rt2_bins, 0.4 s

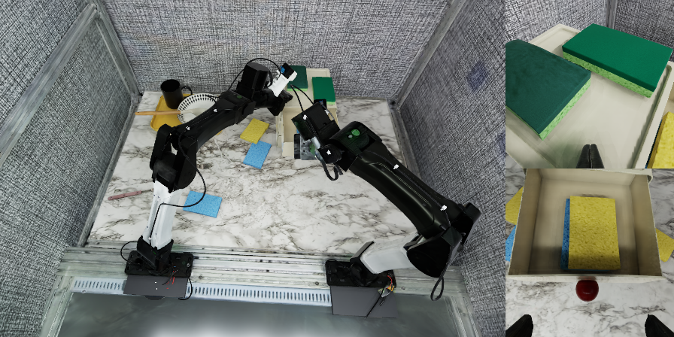R 288 -146 274, 66 -5 -75, 3 -100 9, 83. L 508 -78 238, 53 -74 -42, -82 -58 -2, 0. Camera -200 6 900, 54 3 -84, 5 -100 0

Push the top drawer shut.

0 120 134 97 130 89 134 25 128 128 128 128 128 128 255
